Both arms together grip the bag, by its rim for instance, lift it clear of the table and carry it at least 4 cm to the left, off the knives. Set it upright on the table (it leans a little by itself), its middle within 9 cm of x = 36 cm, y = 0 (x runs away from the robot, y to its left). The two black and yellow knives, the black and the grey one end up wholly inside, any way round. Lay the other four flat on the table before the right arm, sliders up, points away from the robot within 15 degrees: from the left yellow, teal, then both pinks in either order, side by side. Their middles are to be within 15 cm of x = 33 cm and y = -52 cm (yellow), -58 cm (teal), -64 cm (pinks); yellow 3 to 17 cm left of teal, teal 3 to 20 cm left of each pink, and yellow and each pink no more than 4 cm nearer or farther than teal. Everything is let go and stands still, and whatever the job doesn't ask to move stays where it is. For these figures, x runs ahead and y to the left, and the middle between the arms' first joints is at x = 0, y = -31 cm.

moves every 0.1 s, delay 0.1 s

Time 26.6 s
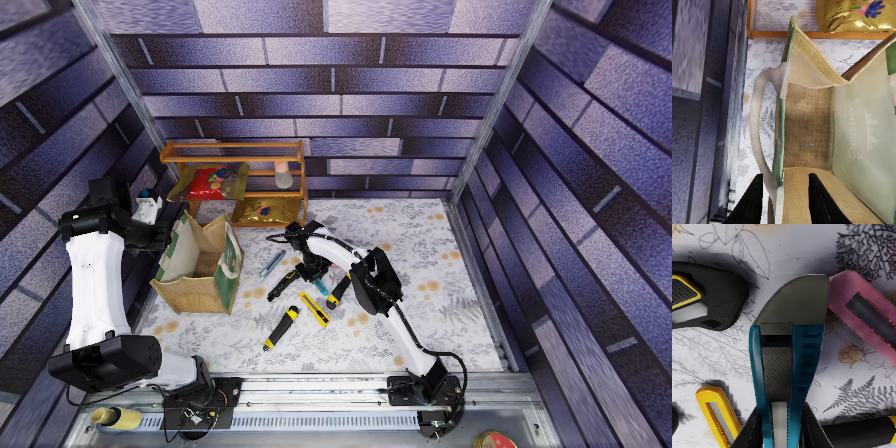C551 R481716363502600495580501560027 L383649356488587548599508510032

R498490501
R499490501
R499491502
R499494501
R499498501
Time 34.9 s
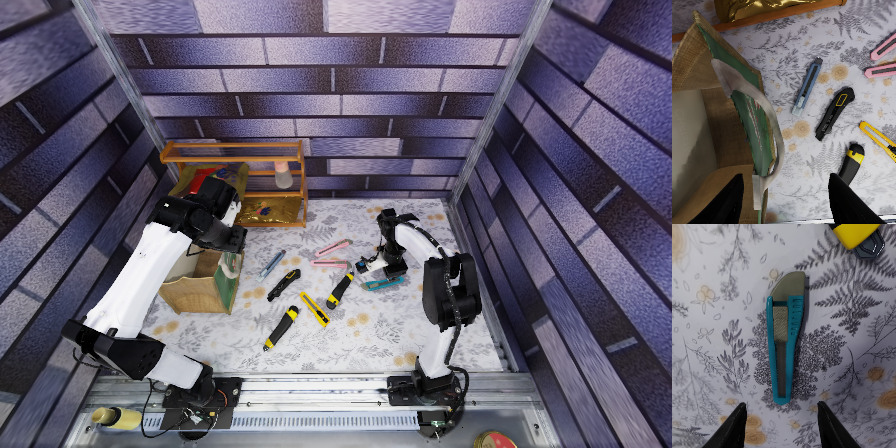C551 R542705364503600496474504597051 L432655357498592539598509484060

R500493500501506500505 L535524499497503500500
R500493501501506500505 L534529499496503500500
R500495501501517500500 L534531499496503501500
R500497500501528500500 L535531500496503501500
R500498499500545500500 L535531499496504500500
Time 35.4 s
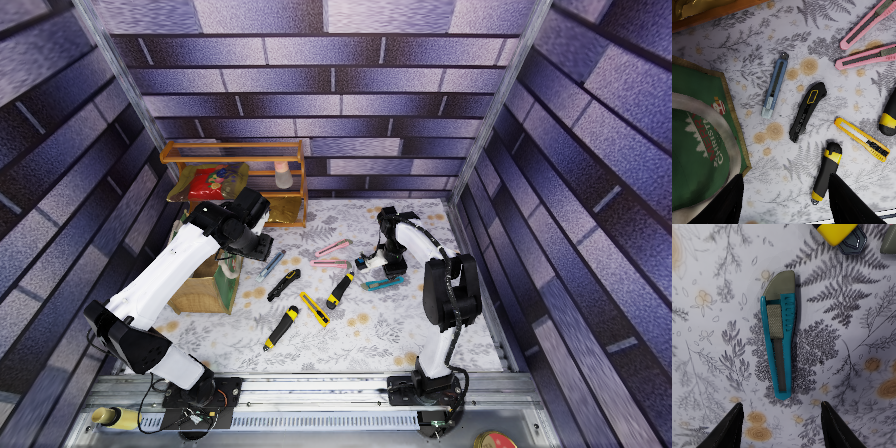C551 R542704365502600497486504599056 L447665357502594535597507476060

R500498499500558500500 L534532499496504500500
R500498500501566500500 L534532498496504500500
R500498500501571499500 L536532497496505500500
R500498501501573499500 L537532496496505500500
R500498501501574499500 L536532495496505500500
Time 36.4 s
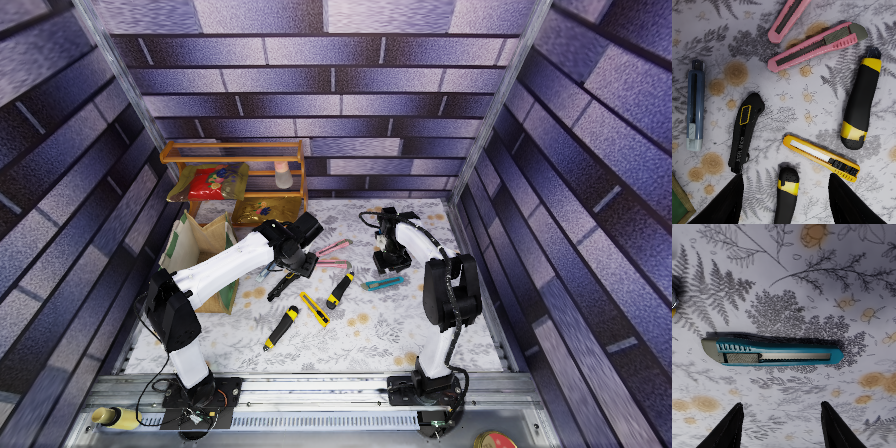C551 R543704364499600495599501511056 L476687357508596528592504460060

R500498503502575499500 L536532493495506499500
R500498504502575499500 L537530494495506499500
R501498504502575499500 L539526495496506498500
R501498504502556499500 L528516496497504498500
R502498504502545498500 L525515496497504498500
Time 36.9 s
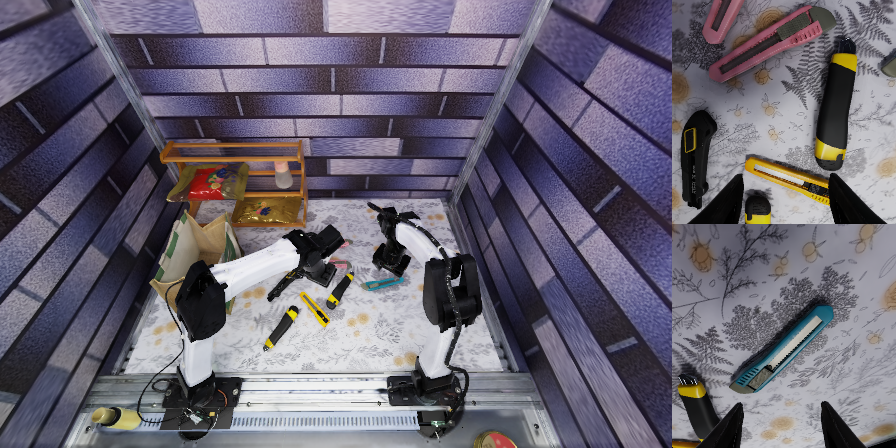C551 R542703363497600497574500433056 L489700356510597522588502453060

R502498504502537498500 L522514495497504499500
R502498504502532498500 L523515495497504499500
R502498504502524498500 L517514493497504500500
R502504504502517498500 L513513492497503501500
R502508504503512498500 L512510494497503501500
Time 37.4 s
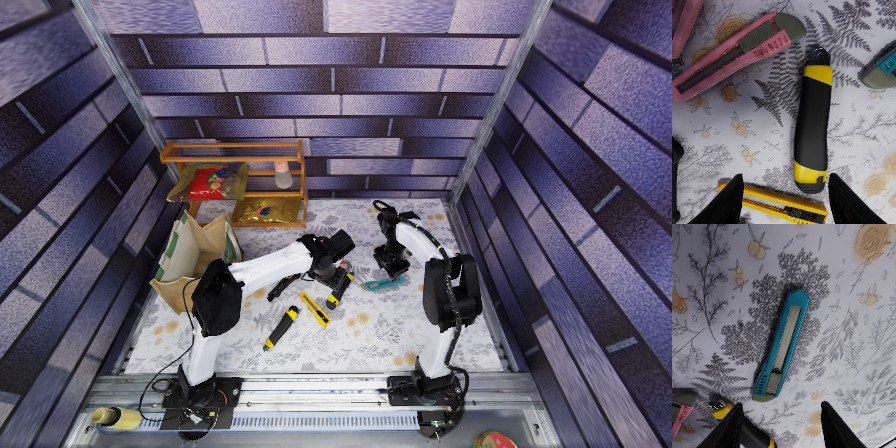C551 R542703363497600497548499412056 L495704356512597521587500450060

R502512504502509498500 L513510494497503501500
R503514502502507498500 L511510493497503501500
R503514502502506498500 L509510492497503501500
R503515502501506498500 L508509493497503501500
R503514503502506498500 L509509494498503501500
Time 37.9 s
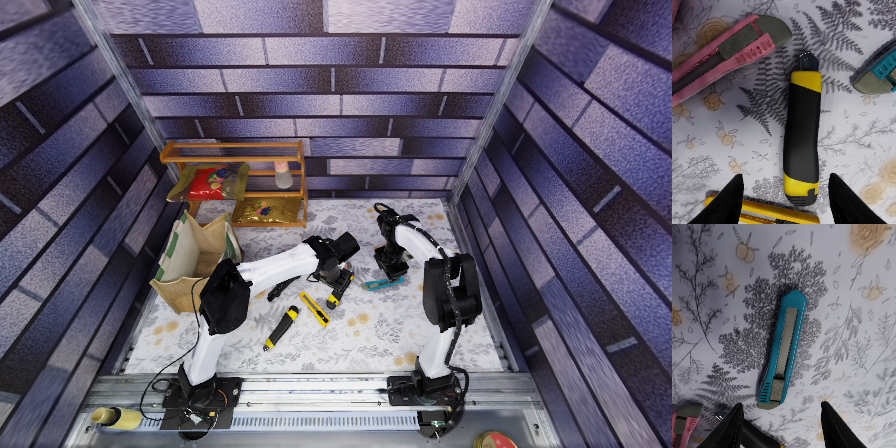C551 R542706363497600499542500409056 L499707357513597520586499449060

R502514503501505498500 L508509493498503501500
R503513502501504498500 L506508493498503502500
R503510502501503498500 L504506493498502502500
R503510501500503498500 L503504494498502501500
R503509501500503498500 L501504493497502501500
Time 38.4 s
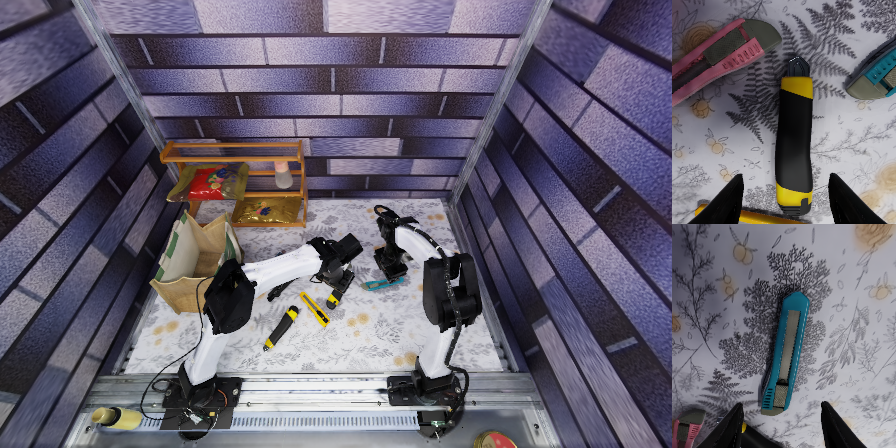C551 R542708364497600500540501408056 L501708357513597520585499448060

R503509500500502498500 L501504493497502501500
R503509500500502497500 L501504493497502502500
R503507500499502497500 L500504494498502502500
R503505501 L500503495
R503504501 L498502495
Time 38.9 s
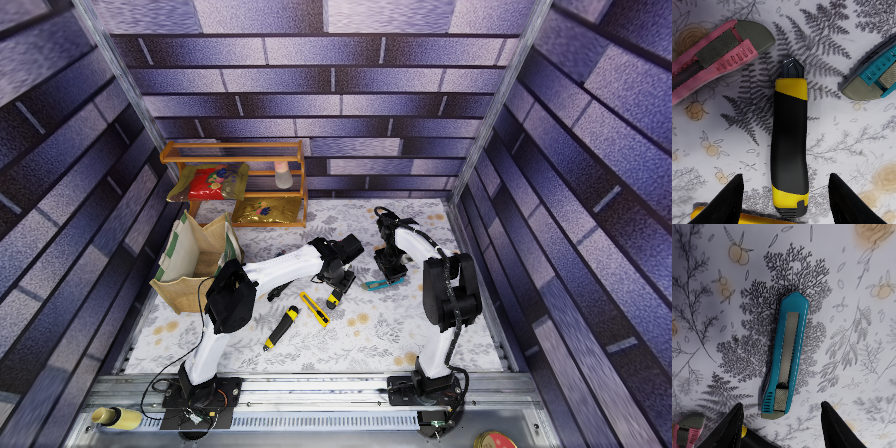C551 R542709363497600500538501407056 L502709356514597519585499447060

R502503501 L497502497
R501501501 L498501499
R501500500 L498501499
hold
hold
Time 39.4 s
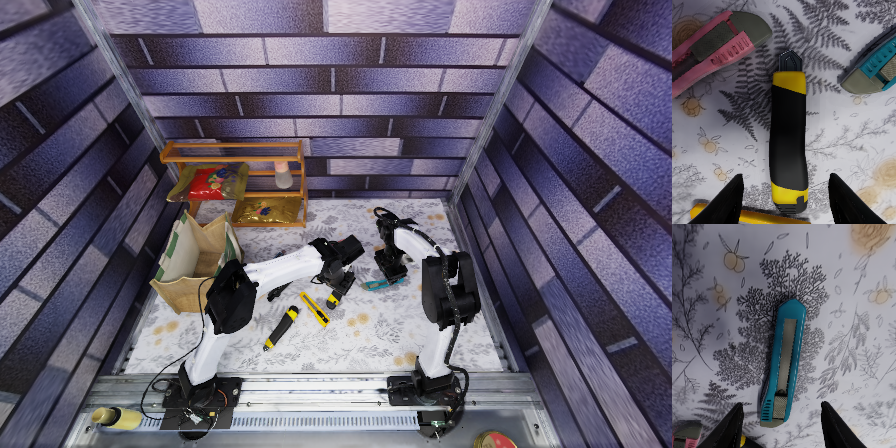C551 R543710363499600499537500407056 L501709355513598518584499446060

hold
R496500500501501501500
R493500499501503501500
R492501500502507501500
R492502501502510501500
R493510501502508502500 L501508500499499501500
R495518502502506501500 L504515500498500502500
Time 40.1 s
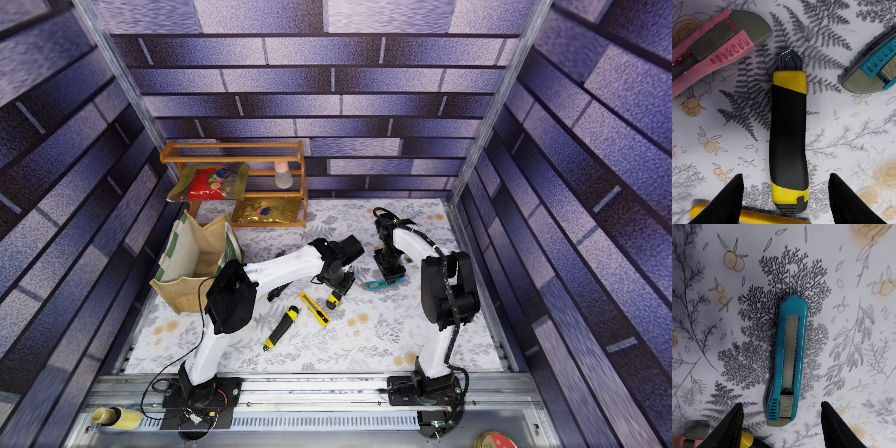C551 R542710364499600502530502405056 L501709355512598518584499446060

R497525500501503501500 L504522500498500503500
R497528499 L505526501498500502500
R498524498 L505519502499500501500
R498519498500501501500 L504514503
R498513499 L503510502500500500500
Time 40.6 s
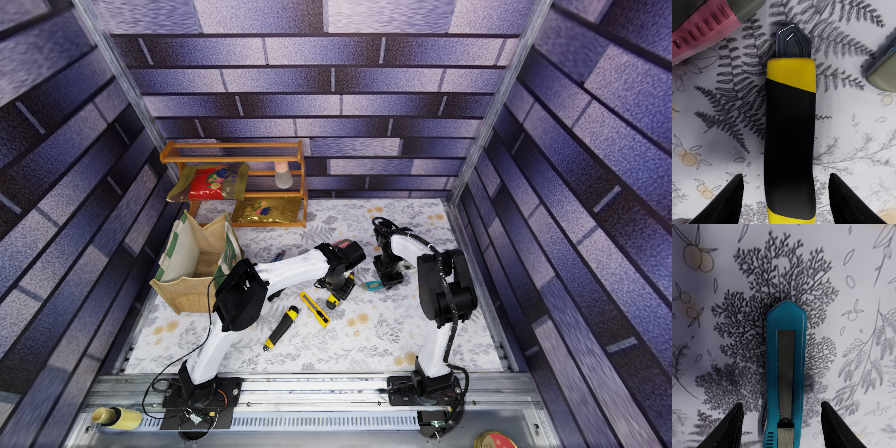C551 R542719363499600501527501404056 L501718354508599514584501446060

R498510498499500501500 L503509501
R499507497499500501494 L502506501
R499505497498500501494 L502504501
R499504496 L502503501
R499504496 L502503501
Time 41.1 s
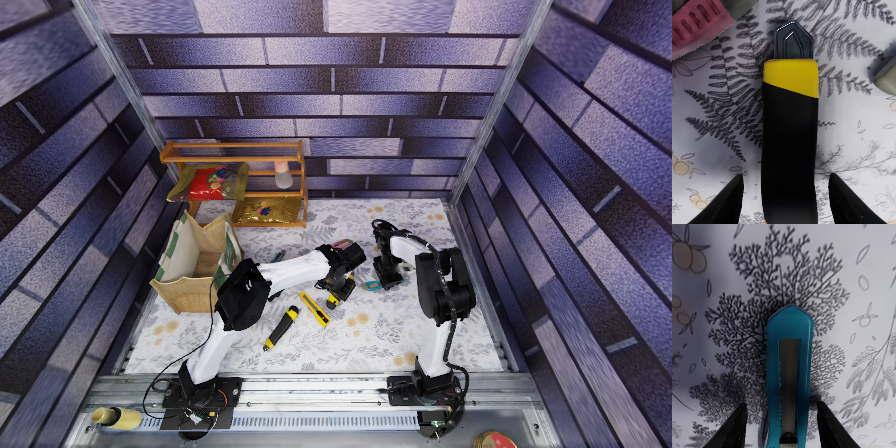C551 R542721364499600501527502404050 L501719355507599514584501446060

R498503496 L502503501
R498503496 L501503500
R499502497499500501460 L501502500500500500460
R499502498500500501460 L501501500500500500460
R499501499500500501470 L501500500500500500460
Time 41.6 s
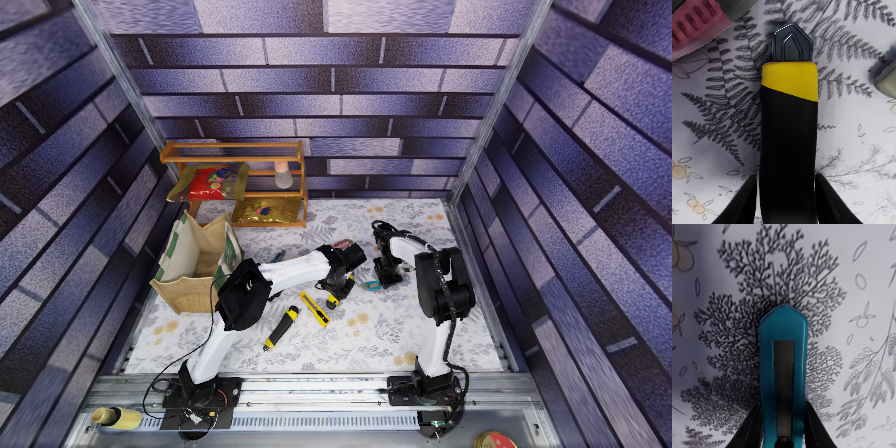C551 R542722363499600500527501404027 L501720355508599514584501446037

R499500500500500500474 L500500500500499500465
R499500500500500500474 L500500500500499500464
R499500500500500500474 L501500500500499500464
R500494496499500500490 L495487496498500503490
R500487493497500500490 L490474492496500505490
R501484492497500500490 L488469491495500506490
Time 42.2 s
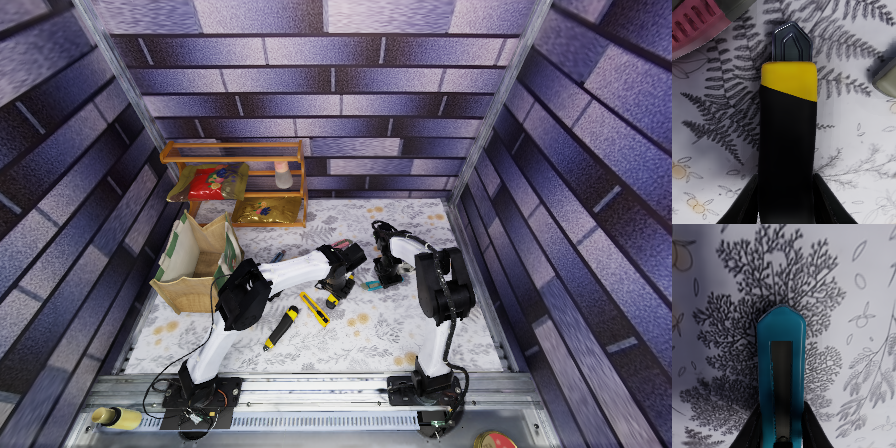C551 R542722363499600500527501404027 L501719354506599513584502445037

R500480494 L493464495498499503490
R500477500 L497465498500499500490
R499475505503500500490 L499468501
R499476506504500500490 L501468502501499498490
R500478505504500500490 L502470503502499497490
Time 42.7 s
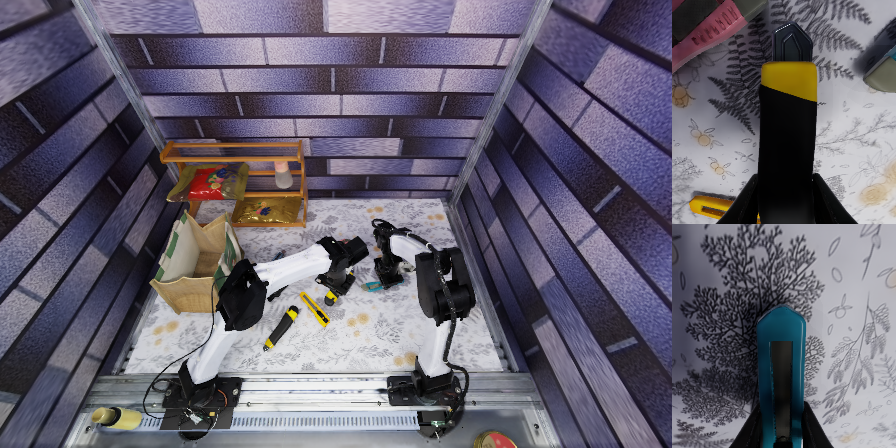C551 R542720361499600496527496404027 L501710354504599511584503445037

R499477506504500500490 L501475502502499497490
R499477507505500500490 L500478501
R499477507505500500490 L501476502502499497490
R499478507505500500490 L502474504502499497490
R499478508505500500490 L502476503502499497490
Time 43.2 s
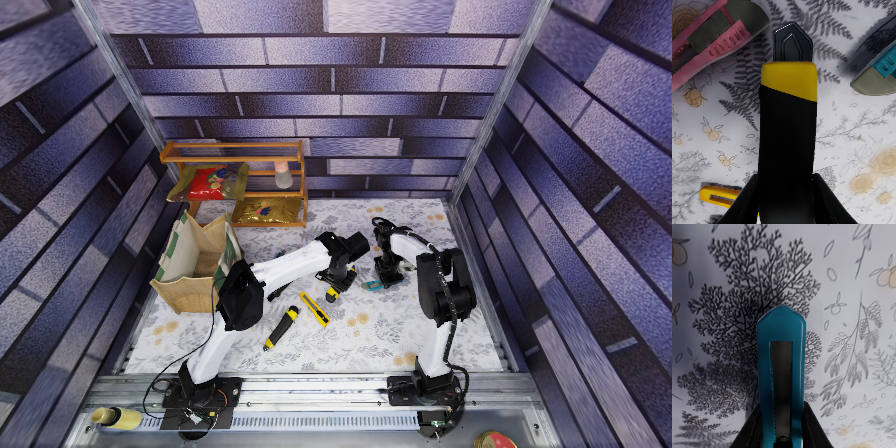C551 R542718361499600496527496404027 L502706354505599512584502445037

R499479507505500500490 L501478503502499497490
R499480506505500500490 L500484502
R500481506505500500490 L499486501
R500481506504500500490 L499486501
R500482506504500500490 L500486502
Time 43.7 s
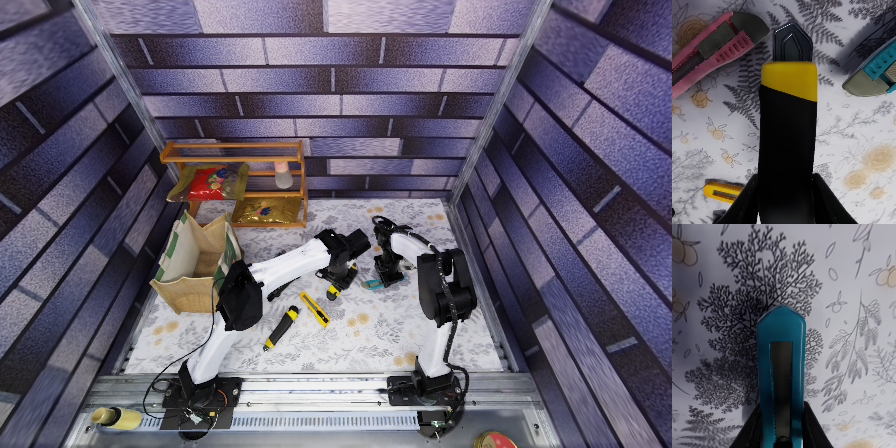C551 R542717361499600497527497404027 L502704355506599513584502445037

R500482506504500500490 L500486502
R500485505504500500490 L500486502
R500490502 L500489502
R501497500 L499491501
L500491500
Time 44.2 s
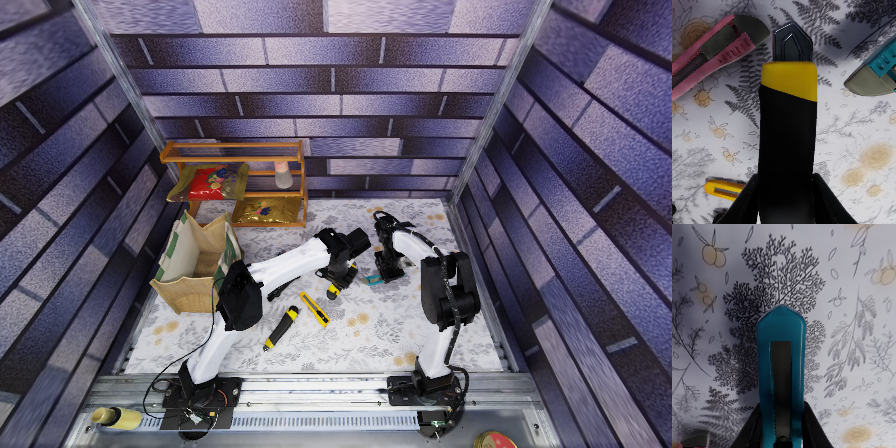C551 R541712363498600500527501404027 L502703355506599513584502446037

L500492501
L500492501
L501494501
L501497500
hold
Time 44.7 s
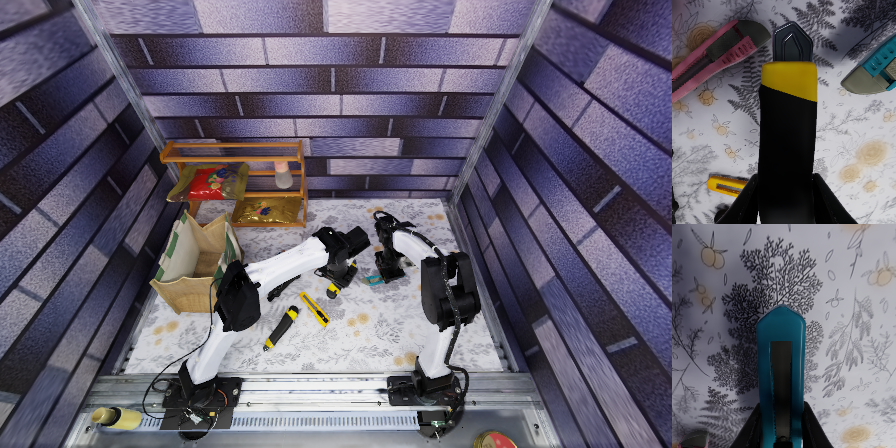C551 R542712363498600500527501404027 L502700355508599514584501446037

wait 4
R500501501500497500490 L488492501501500501490
R500501501500494500490 L476483502503499501490
R500501501500494500490 L477484501
R500501501500492500490 L471480503503499501490
R501501501500491500490 L468481504504499502490
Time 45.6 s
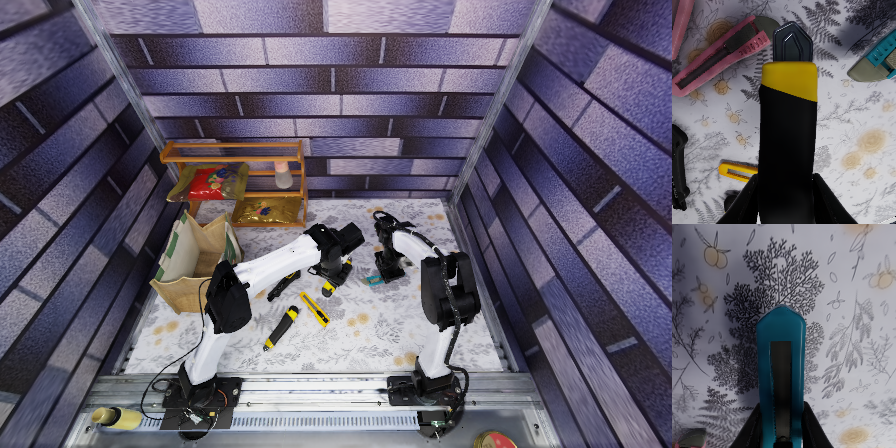C551 R542712363499600500530501404027 L497693354510598516585500448037

R501501501500489500490 L461483503504499504490
R501501500500491500490 L467487503503499504490
R501501500500490500490 L467485504504500504490
R502501501500490500490 L465485503503500505490
R502501501500489500490 L459484502503500506490
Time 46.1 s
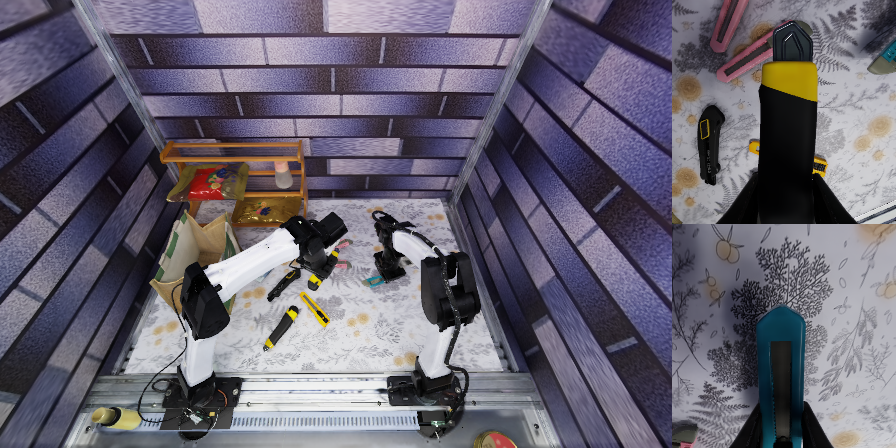C551 R542712363498600500539501408027 L486684355510597520586502450037

R502500501500490500490 L465486502503500506490
R502500501500490500490 L464486501503500506490
R502500501500490500490 L463486500502500506490
R502500500500489500490 L458485500502499506490
R502500500500491500490 L464488501502500506490
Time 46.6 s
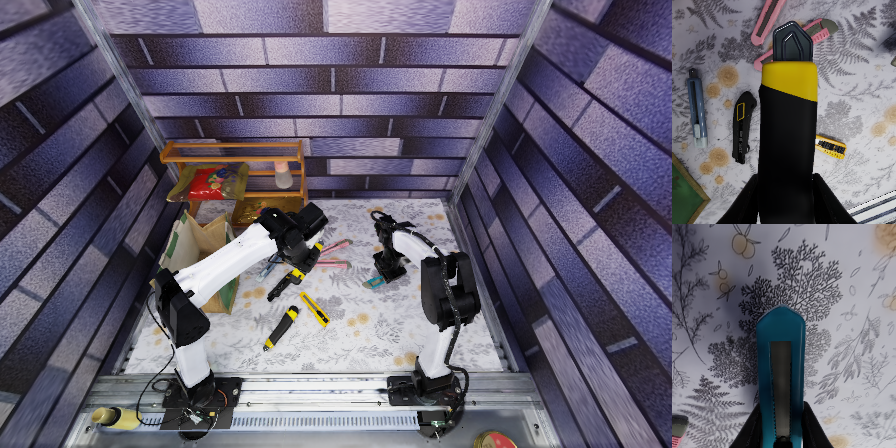C551 R542712363498600500548501412027 L473674355508597525588505452037

R503500500500490500490 L464487500502500506490
R503500500500490500490 L464486500502501505490
R503500500500489500490 L460484501502500505490
R503500500500491500490 L467488501502500505490
R503500500500490500490 L468487500502500505490
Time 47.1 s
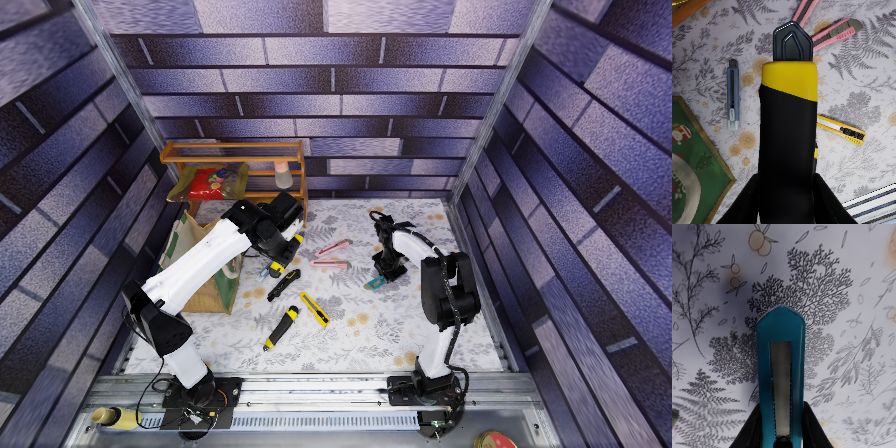C551 R542712363499600500558501419027 L459664355507595529589508455037

R503500500500490500490 L468486501502501505490
R503500500500489500490 L464481503502500504490
R503500500500491501490 L470483504502500503490
R503500500500490501490 L472480503504501502490
R503500500500490501490 L471480502504502502490
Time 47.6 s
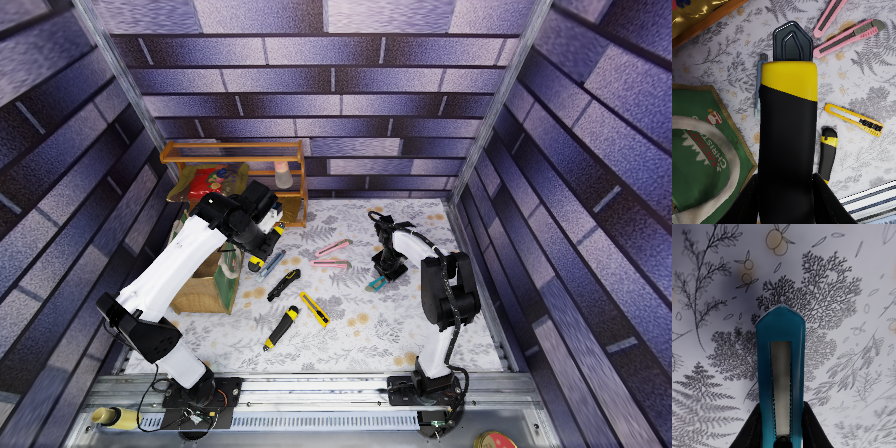C551 R542712363499600500566501425027 L447656355505594533590510458037

R502500500500489501490 L467476504504501501490
R502500500500491501490 L475481504503501501490
R503499500500491501490 L477481504504502501490
R503499500500490501490 L476482503505503500490
R503499500500489501490 L471478505507502499490
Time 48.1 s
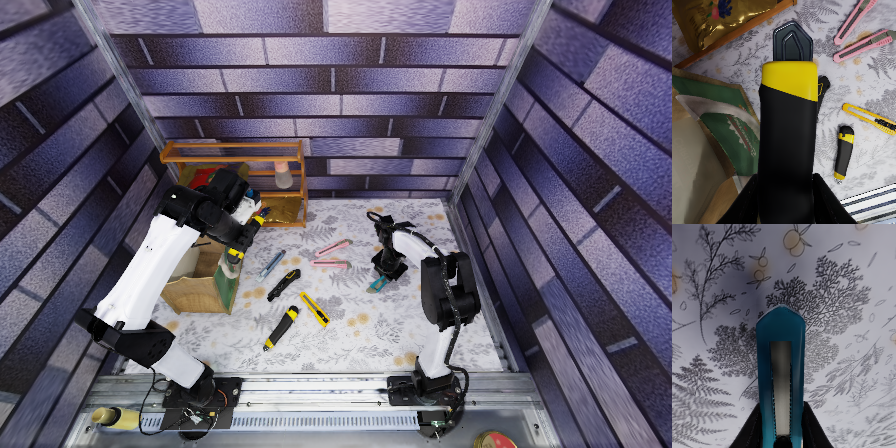C551 R542712363499600499573501432027 L437647356505592538591512460037

R503499500500491501490 L476481505506502500490
R504499500500491500490 L478479506507503500490
R504499500500489501490 L477480509507503500490
R504499500500489501490 L476482510506502500490
R505499500500487501490 L469489512507501501490
